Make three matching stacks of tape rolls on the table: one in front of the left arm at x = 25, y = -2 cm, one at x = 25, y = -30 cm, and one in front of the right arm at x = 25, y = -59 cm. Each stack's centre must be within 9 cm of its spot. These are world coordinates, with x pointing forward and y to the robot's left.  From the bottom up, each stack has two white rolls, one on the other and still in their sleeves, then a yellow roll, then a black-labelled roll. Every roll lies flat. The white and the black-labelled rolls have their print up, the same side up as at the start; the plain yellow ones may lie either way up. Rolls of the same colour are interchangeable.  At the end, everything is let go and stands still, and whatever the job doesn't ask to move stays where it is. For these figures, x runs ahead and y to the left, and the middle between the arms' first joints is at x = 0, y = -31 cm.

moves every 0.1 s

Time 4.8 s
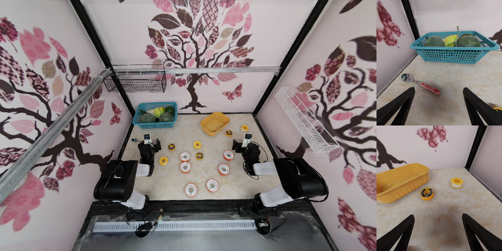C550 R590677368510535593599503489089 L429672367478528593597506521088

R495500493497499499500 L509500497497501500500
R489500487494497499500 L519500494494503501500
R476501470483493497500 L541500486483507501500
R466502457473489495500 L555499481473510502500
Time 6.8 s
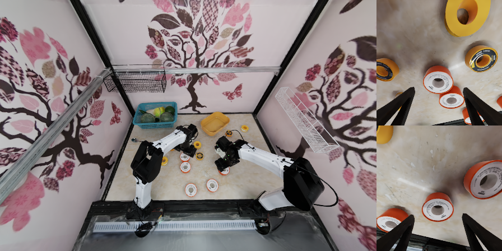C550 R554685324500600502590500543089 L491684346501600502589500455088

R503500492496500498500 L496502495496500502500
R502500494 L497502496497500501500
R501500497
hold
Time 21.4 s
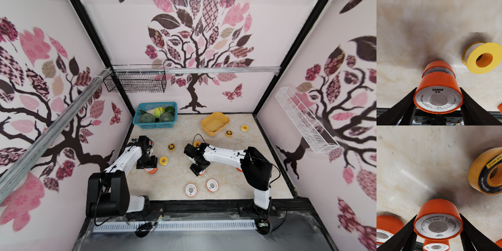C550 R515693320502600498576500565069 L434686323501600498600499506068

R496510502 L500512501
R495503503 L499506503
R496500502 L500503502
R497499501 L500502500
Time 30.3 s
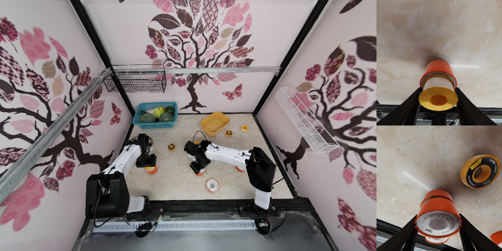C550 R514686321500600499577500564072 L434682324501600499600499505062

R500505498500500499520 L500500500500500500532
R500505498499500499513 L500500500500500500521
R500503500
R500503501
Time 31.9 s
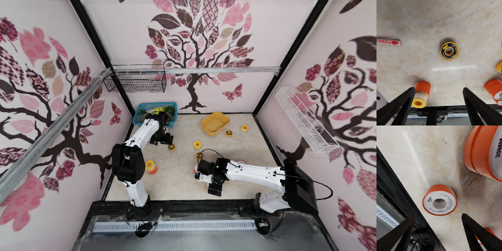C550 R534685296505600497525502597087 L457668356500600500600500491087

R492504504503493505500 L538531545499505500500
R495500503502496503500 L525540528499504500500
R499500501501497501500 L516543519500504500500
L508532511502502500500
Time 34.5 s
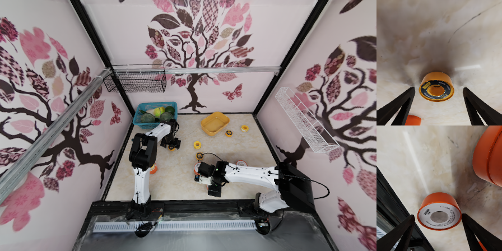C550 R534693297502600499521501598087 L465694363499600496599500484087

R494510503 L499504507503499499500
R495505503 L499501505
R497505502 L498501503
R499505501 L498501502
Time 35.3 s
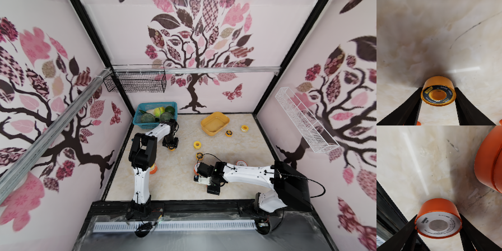C550 R533694297502600499521501598069 L464695364500600499599500485055

R499500501500500501494 L500501500500500500493
R499500500500500501494 L500501500500500500493
R499500501500500501494 L500501500500500500493
R500491501500500500504 L500492500
R500483501 L500484500
R505462504500507500500 L499464498500499500490
R511443507500514501500 L498444497500498500490
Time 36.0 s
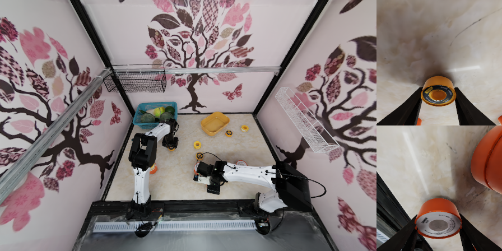C550 R532690298502600499522501598068 L464692364500600497599500485055

R533442518501526501500 L490427488502496499490
R556452526500537499500 L482417476502494499490
R575474529497547497500 L469424456501492499490
R579488528495551496500 L462436445501491500490
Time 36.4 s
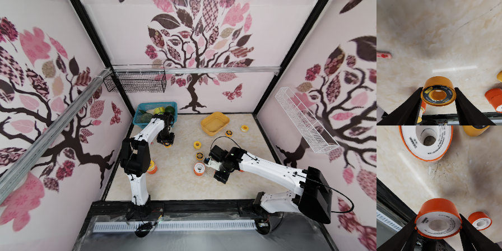C550 R547677310498600502558500582068 L458673358500600500600500490055

R578496527495552497500 L457458434500491500490
R575497527496552498500 L456473430498491500490
R571496528498549499500 L458483434499492500490
R568496529499546500500 L459487439501494500490
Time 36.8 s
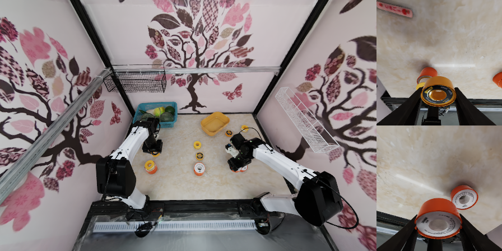C550 R572677321500600500593500538068 L443666337500600497600500503055

R555502524499536500500 L467496450502497500490
R543507523499527500500 L474503460502499500490
R522511515500516500500 L487508478
R509511511502510500500 L495510493503502500490
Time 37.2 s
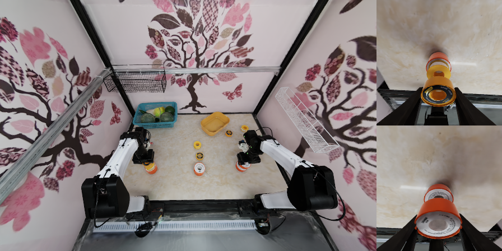C550 R586681327501600497599500510068 L434669323501600495600499508055

R501506507503505500500 L499504503505503500490
R500503502502504500500 L500498505505502500490
R500501500500503500500 L500494504505502500490
L500493503504501500490
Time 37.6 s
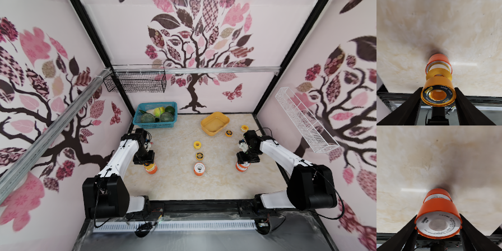C550 R586682329500600499600500508068 L434671324501600496600499506055

L500493502504501500490
L500493501504501500490
L500494501503501500490
L500495500
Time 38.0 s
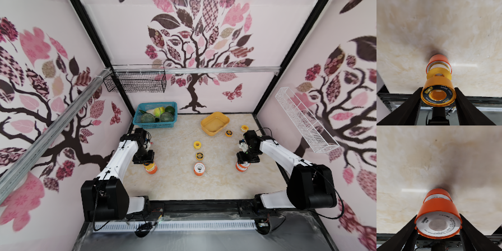C550 R586682329500600499600500507068 L434670324501600499600499505055

L500498500
hold
hold
hold
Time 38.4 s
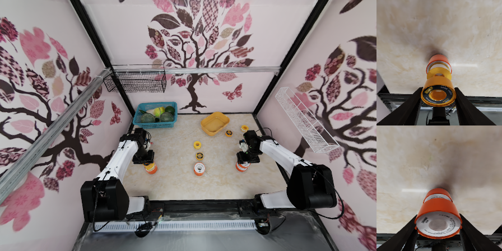C550 R586682328500600499600500506068 L434669324501600499600499505055

hold
hold
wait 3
R500507498 L501507500
R499515496 L502515500
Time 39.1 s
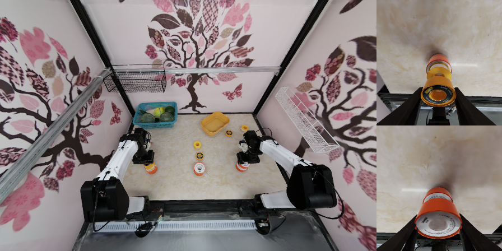C550 R586683327500600498600500506068 L434670324501600499600499505055

R499519496 L502519500
R499518499 L502521499
R498511504503500501500 L501514502
R498507505 L501510503
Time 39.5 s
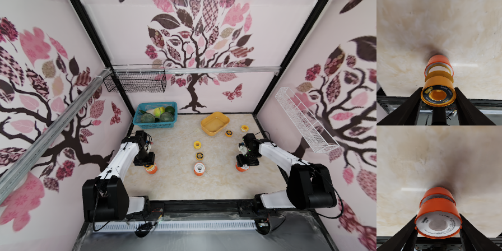C550 R586687326500600497600500506068 L434674324501600498600499505055

R499505504 L501506503
R499504503 L502506501
R499504502 L502506499
R499503501 L501506499
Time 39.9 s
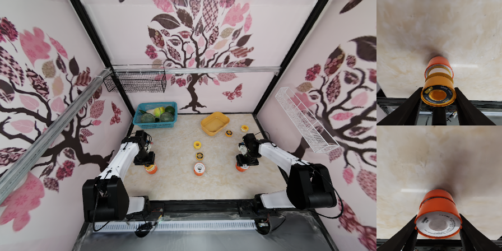C550 R586687327500600499600500506068 L434674324501600499600499505055

R499502500500500500520 L501505499499499500534
R499501500500500500520 L501504500500499500534
R499501500500500500514 L501503500500499500523
L501502499
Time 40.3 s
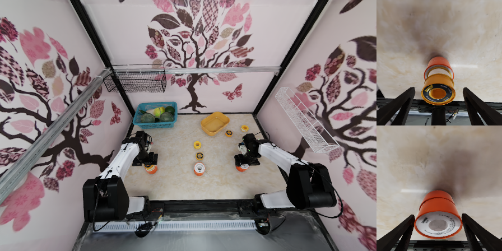C550 R586688327500600499600500506087 L434675324501600500600499506087

hold
hold
R499490499 L500491500
R500480499 L500481500
R506468516502501500500 L513469508500502500500
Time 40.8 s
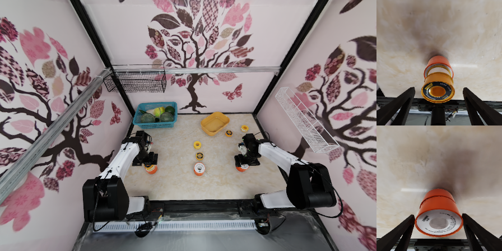C550 R586686327500600498600500506087 L435673324501600499600499506087

R512458534506502500500 L527460516502504500500
R522467557510504500500 L548470526503506500500
R529483568509505500500 L560485530502506500500
R532496573510505500500 L567496534502506500500
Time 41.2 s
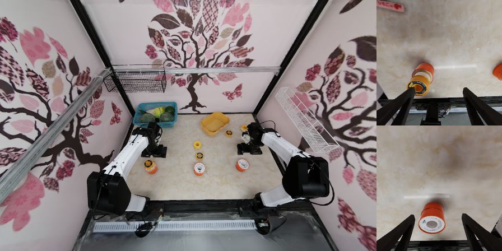C550 R591678344500600506600500499087 L451665333501600503600499494087

R532498581514505500500 L568498539505505500500
R533494586519505499500 L567496544508506500500
R533491591521505498500 L567494548510506499500
R534491592521506498500 L567495550511507499500
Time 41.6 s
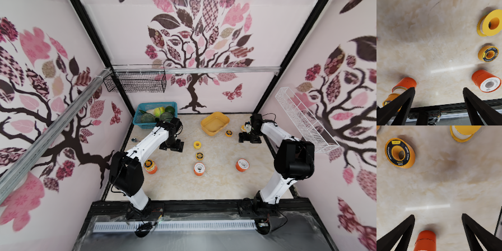C550 R601680369501598519600500492087 L475666345503600507599499483087

R535491593521506497500 L568496550511508499500
R535492591520506497500 L568499548511509499500
R536492590519507497500 L568502548510509499500
R532499576516506498500 L562516544509509499500
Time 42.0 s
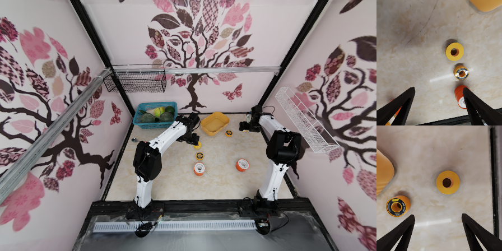C550 R610680397505593536599500486087 L499667359507599516596498471087

R529507563513506498500 L557529541508508500500
R520514537508505498500 L537542529506506500500
R514515521506503499500 L524546522506505500500
R510506511505503498500 L510536515506504500500
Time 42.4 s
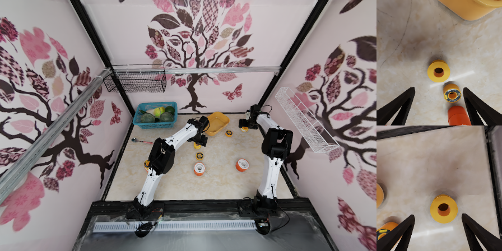C550 R613687407506591540599501483087 L512681365508598517594499465087

R510499509505502498500 L506526514506503499500
R509496508505502498500 L503515514505502499500
R509496507504502498500 L502508512505501500500
R509497505503502499500 L501505509504501500500
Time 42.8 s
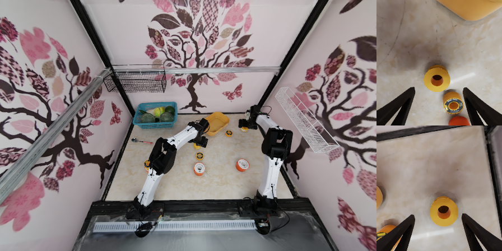C550 R613687408506591542599501483087 L513685366510597520593498464087

R508495505503502499500 L499505507503501501500
R508496505503501499500 L498504506
R506496504 L498502506
R504497503 L499502505
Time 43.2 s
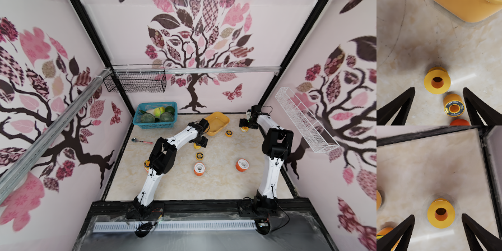C550 R615686409507590544598501482087 L514685367510597522593499463087

R501498502 L499502503
L499502502
L499502501
hold
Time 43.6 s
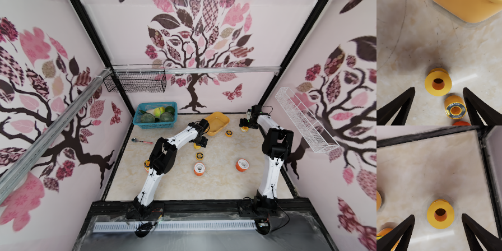C550 R615686409507589544598501482087 L513686368509597523593500463087

hold
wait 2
R502509501 L500510502
R504520501 L500521504
R504525501 L499527503
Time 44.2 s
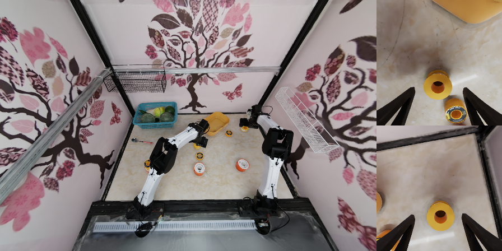C550 R616687410508589546598501482087 L514689368509597523593500463087

R504531498 L498528501
R503526496 L499518501
R502517497 L501507502
R501510498 L502501502
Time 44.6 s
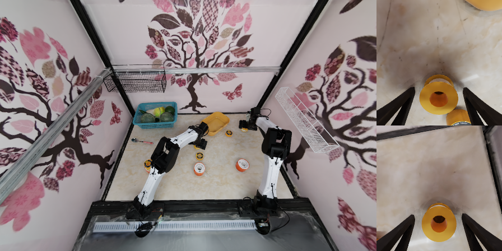C550 R616692410508589545598501481087 L513694369509597522593500463087

R500508498
R500509497
R500509496 L499501499
R500509496498500500461 L499501499499500500461
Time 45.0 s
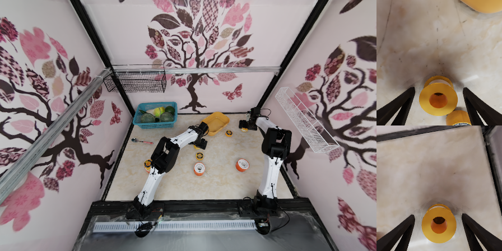C550 R616692410508589545598501482079 L513694369509597523593500463079

R500508496498500500461 L499500499499500500461
R500505497499500500479 L499500499499500500479
R500504498499500500492 L499500499499500500492
R500504497499500500492 L499500499499500500492
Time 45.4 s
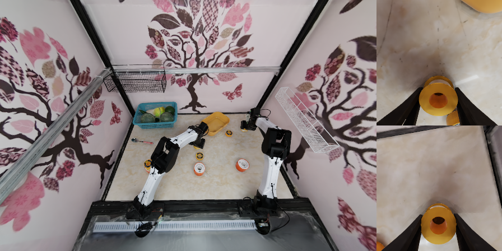C550 R617693410508589545598500482057 L513694369509597523593500463057

R500504497498500500492 L500500498499500500492
R500495497 L500491498
R500485497 L500481498
R498462492 L500458494499503500490
R496440488499498500490 L502436491501505499490
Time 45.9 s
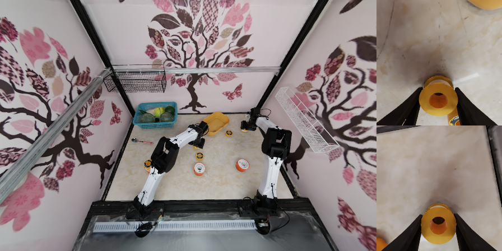C550 R616692408507591542598500482057 L512691368507598520593501462057

R488429469501497500490 L503428469502509498490
R482420452504495500490 L503426447502512497490
R474428434506494500490 L501440425502514497490
R471443430508493499490 L505458414501517497490
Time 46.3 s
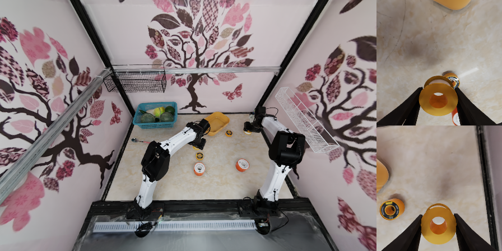C550 R612678390506592538599499485057 L511674353509597520588502453057

R468463430507492500490 L504479412501516498490
R466474435507490500490 L505488418501515497490
R464476438509489500490 L506494433503511496490
R465474439510489500490 L508497447503507494490
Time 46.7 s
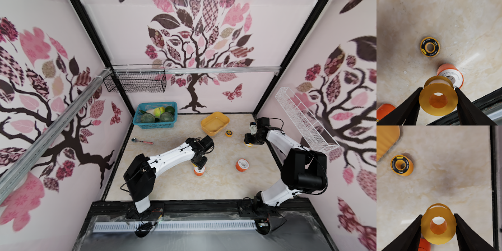C550 R603676362504593537600499492057 L510674325510598515578502437057

R465474437510490500490 L509501472504503493490
R466475438510491501490 L508506490504500494490
R466479435508491501490 L508501502504498494490
R466484431505492501490 L508495504504498494490
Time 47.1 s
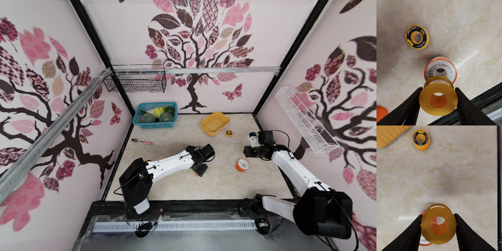C550 R593672340500590543600499502057 L511677319511598515576501435057

R471492438503494502490 L508491504504498495490
R476501445501497502490 L506491503503498496490
R487509466 L504492502503499496490
R493513482 L504492502502499496490
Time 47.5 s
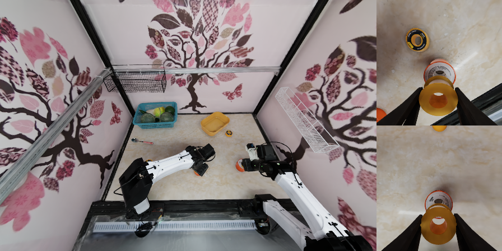C550 R586675324496590544600500509057 L512677319513598517576501435057

R499506496 L503492502502499497490
R499497502504502501490 L502492501502499497490
R498490507506501501490 L502494500
R498487508507501501490 L501497501
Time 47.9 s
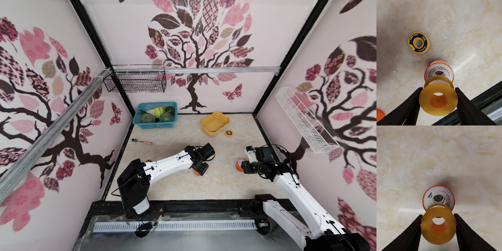C550 R586678322497591541600500508057 L512675320516597518577499436057

R498488507506501501490
R498488506506501501490 L499502500
R498489505505501501490 L499502499
R498491504504500501490 L499502499
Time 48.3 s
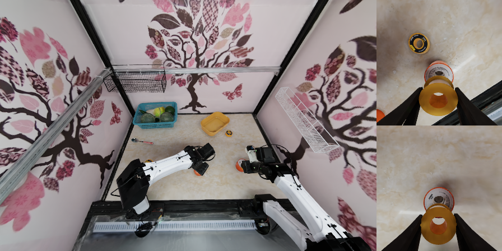C550 R586677323497590544600500507057 L512675320516597519577499436057

R499494504
R499495503
R499496503
R499496503
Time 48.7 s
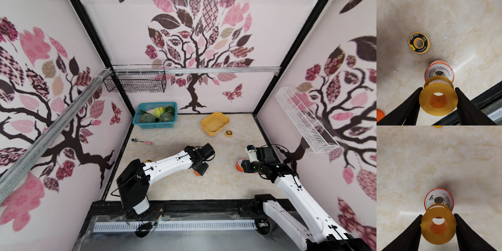C550 R586676323497589545600500507057 L512675320516597519577500437057

R499498502
hold
hold
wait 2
R500506510 L504508505
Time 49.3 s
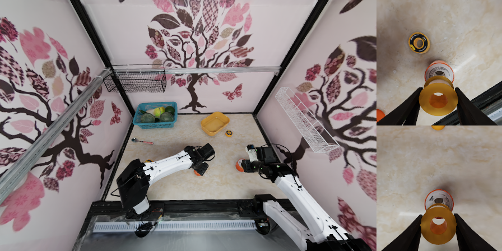C550 R586675324497589546600500507057 L512675320516597519577500437057

R499512520 L507516509
R499513520 L507520508
R500513515 L506522506
R500505508 L503515504
